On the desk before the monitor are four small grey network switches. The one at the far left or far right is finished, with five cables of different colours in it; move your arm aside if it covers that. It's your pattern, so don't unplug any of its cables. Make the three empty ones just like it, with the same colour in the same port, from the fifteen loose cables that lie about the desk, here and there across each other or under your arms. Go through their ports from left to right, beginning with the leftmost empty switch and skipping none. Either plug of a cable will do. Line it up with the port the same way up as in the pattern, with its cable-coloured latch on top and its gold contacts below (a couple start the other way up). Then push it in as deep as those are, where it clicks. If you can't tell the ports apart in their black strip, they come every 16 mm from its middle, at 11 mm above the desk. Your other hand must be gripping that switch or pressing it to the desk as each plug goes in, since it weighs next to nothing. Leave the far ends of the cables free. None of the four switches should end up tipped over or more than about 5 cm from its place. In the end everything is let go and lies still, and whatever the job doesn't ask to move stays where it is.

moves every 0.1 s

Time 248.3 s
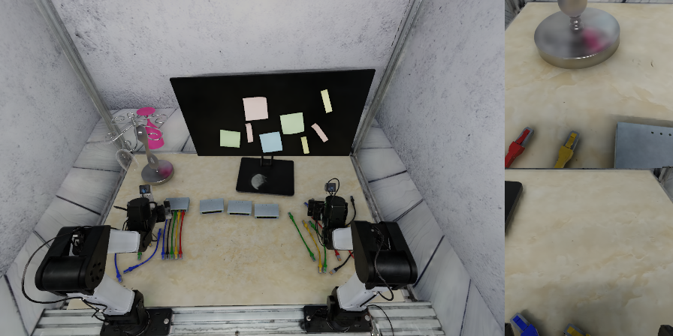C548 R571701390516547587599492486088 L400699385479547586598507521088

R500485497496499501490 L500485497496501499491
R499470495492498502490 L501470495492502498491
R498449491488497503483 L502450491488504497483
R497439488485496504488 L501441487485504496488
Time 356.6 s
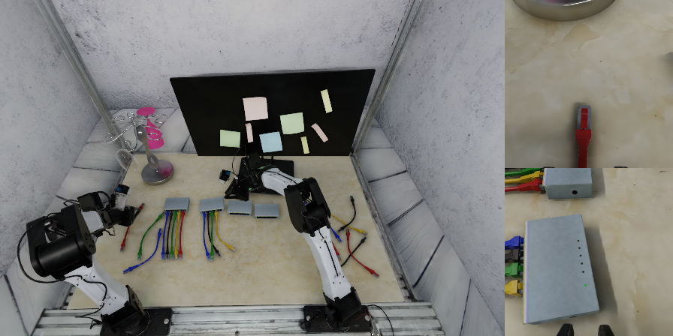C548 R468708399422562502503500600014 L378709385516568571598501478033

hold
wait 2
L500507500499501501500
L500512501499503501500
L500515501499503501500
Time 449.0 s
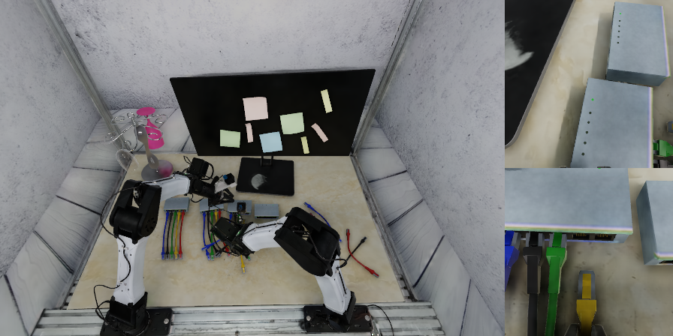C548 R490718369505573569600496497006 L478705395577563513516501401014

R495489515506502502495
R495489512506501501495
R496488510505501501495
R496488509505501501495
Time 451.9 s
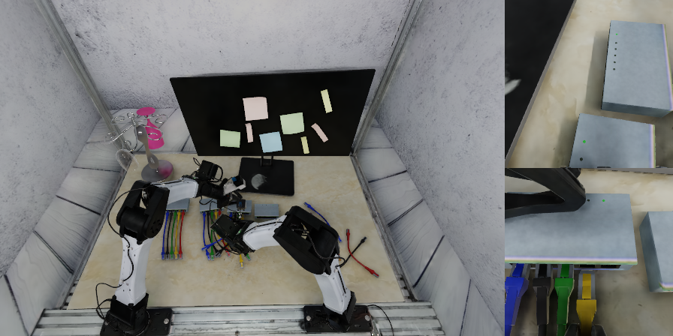C548 R489716374504568574600498496006 L487707395578561514515503401014

R499501502 L498525494497500502500
L498524495497500502500
L498523495497500502500
L498524495497500502500
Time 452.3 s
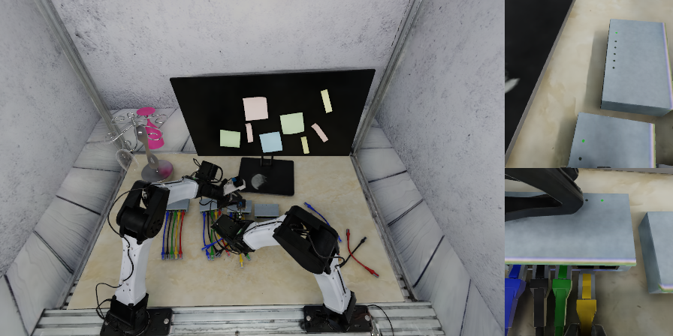C548 R489716374504568573600498496006 L487707395578561514515503401014

R498499501 L498524495497500502500
R498499500 L498521495497500502500
R498499500 L499514496
R498499502 L499512497498500502500
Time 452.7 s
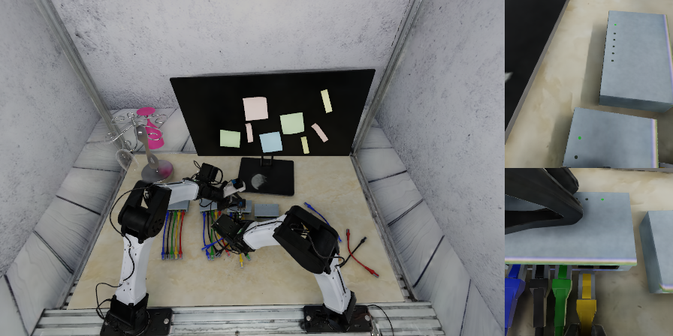C548 R489716374504568573600498496006 L487710394578561514515503401014

R499498504 L498512497498499503500
R499498504 L498512496497499503500
R499498503 L498512496497499503500
R498499502 L498512496497499503500
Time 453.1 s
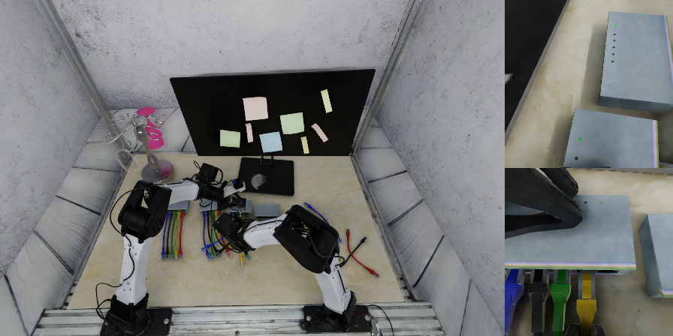C548 R489716375504568573600499496006 L487710394578561514515503401014

R498499501 L498512496497499503500
R498499501 L498511496497499503500
R498499501 L498511496497499503500
L498511496497499503500
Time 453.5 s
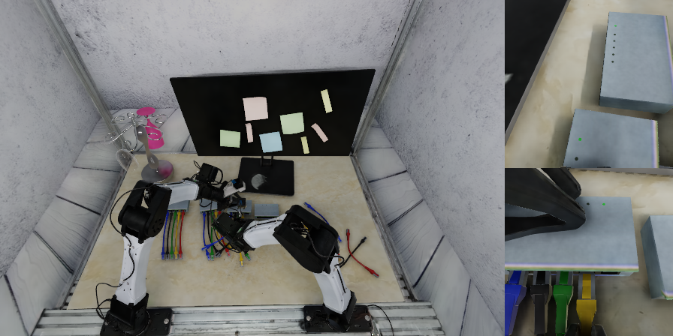C548 R489716375504568573600499496006 L487710394579560514515503401014

L498511496497499503500
L498511496497500503500
L498511496497500503500
L498511496497500503500
L498511496497499503500
L498511496497499503500
R501499501 L498511496497499503500
R502500502499499500495 L498511496497500503500
R502499503 L498511496497500503500
R502499505 L498511496497500503500
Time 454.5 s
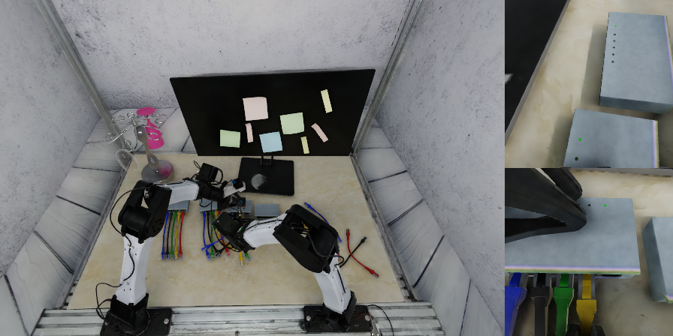C548 R489716376503569573600499497006 L487710394579560514515503401014

R501498505 L498511496497499503500
R500498506 L498511496497499503500
R500498507 L498511496497499503500
R500499508 L498511496497500503500
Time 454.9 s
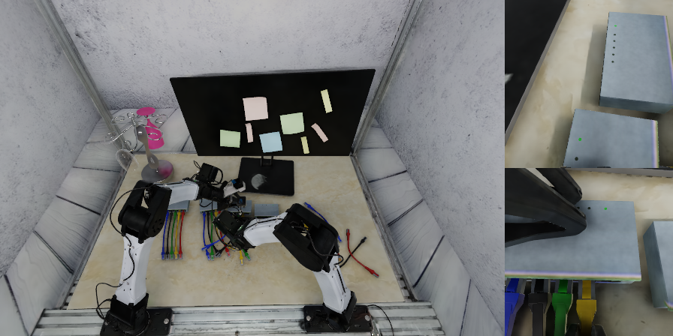C548 R489717377503569572600498497006 L487710394579560514515503401014

R500498507 L498511496497500503500
R500498505 L498511496497499503500
R500498505 L498511496497499503500
R500498504 L498511496497499503500
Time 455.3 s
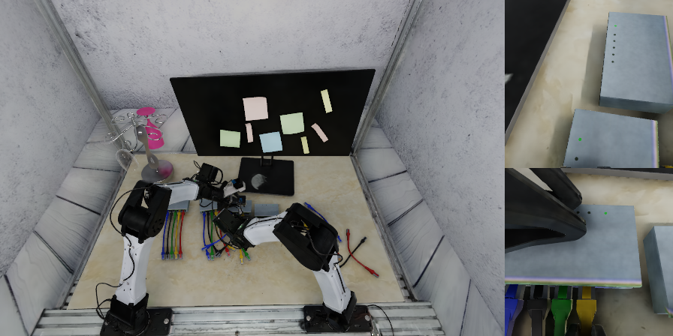C548 R489717377503569572600498497006 L487710394579560514515503401014

R500498503 L498511496497500503500
R500499502 L498511495497500503500
R500499502 L498511496497500503500
L498511496497499503500
L498511496497499503500
L498511496497499503500
L498511496497500503500
L498511495497500503500
L498511495497500503500
L498511496497499503500
L498511496497499503500
R500500500501501501514 L498510496497499503500
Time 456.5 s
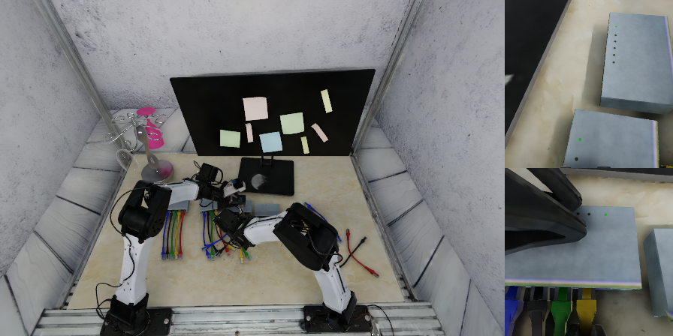C548 R489716378503569572600498497006 L487710394579560514515503401014

R500500499501501501510 L498509495497500503500
R501499498501501501511 L498506495497500503500
R504500493 L498504496497500503500
R504490489498499497500 L499483498497499503500
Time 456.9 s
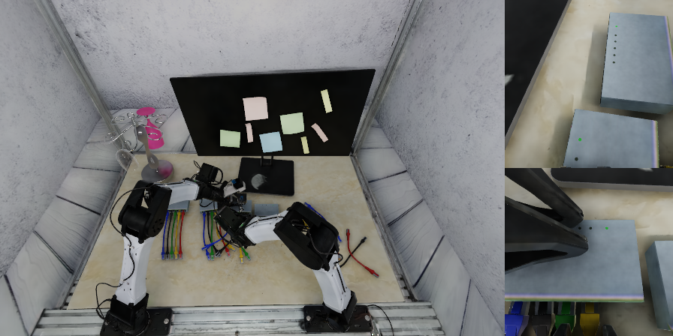C548 R488715380502568574600502496018 L487710395578560514515503401014

R504479487498499497500 L500463500497499503500
R517472485498500497500 L500464500497500502500
R527467483499501498500 L500466501
R540473481498502497500 L500467503503500498500
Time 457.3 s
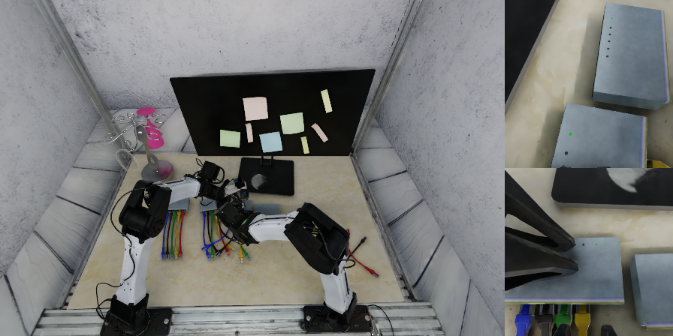C548 R491706379501566575600504495018 L487710393575566510516497401014

R550487477496502495500 L501467506505500496500
R553499475495502493500 L502466507505500496500
R552503474495501494500 L502466506505500496500
R549502475496501495505 L502467507506500496500
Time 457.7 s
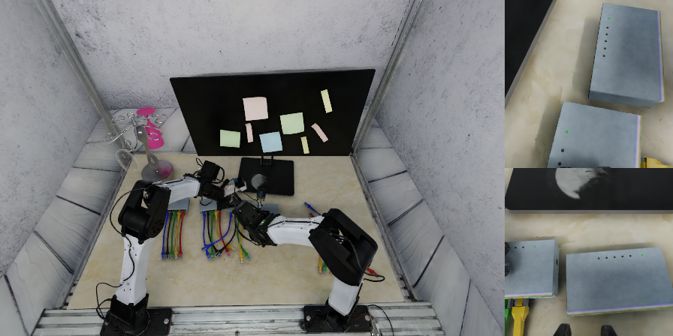C548 R507703376506567574599502490019 L487708392574566509516496401014

R548500477497501496505 L503469508506500496500
R545500479498501497505 L503478507505501496500
R545501479498500497500 L502491504502501498500
R544502479497500497500 L490504502
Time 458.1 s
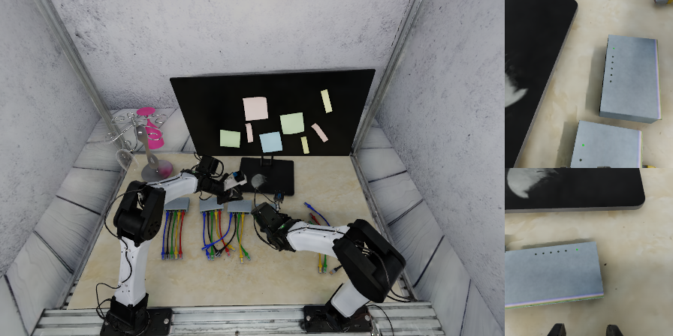C548 R523702372510567574599501486024 L488700395576564513516502401014

R544503479497500497500 L480509503
R543504479497499497505 L474514505
R543506478497499497505 L473520505
R542508478497499497505 L483520500
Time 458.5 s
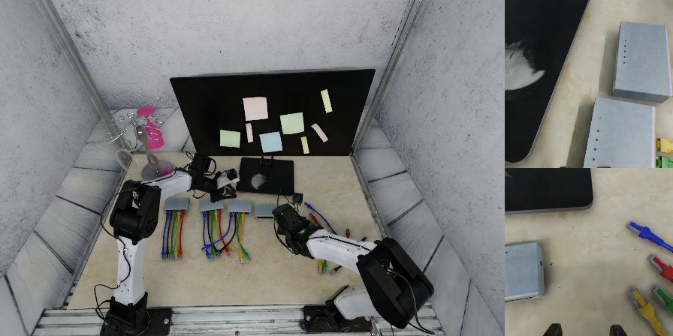C548 R538701369513567573598501482029 L480700398576563516517503402014

R540508478497499498500 L493520495497503500500
R539509479497498498500 L498521492496503500500
R539510479496498498500 L499521491496502500500
R538512479496497498500 L499521492495502500500
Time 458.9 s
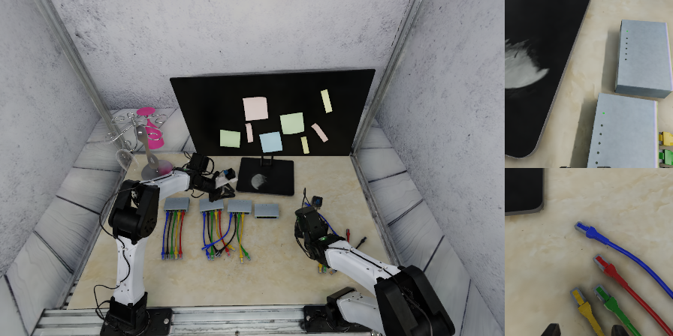C548 R554701366517566573597501476031 L480700398577562515516504401014

R536514479496496498500 L499521492495501501500
R534516479496496498500 L499518494496501501500
R532516480496495499500 L499514496
R531517481496495499500 L500507498
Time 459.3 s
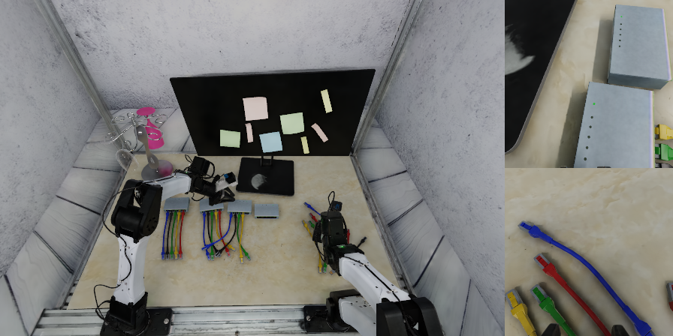C548 R570702362522566572596500471031 L479705396576563512515501401014

R529518482496494500500
R513516486496493500500
R507516488497492501500
R504515490498492501500
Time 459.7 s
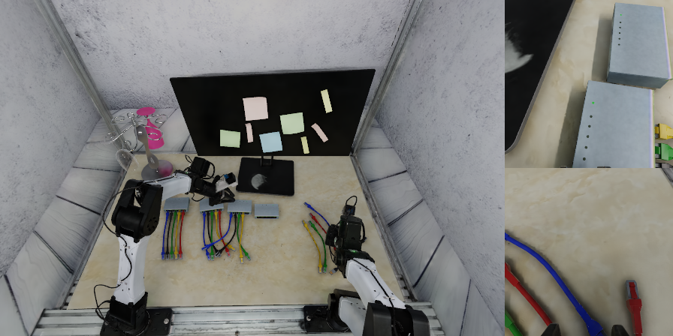C548 R580705359523566571595498470031 L479705396576563512515500401014

R510516489498494501500
R504515491498494501500
R499515493498493501500
R497515493498494502500
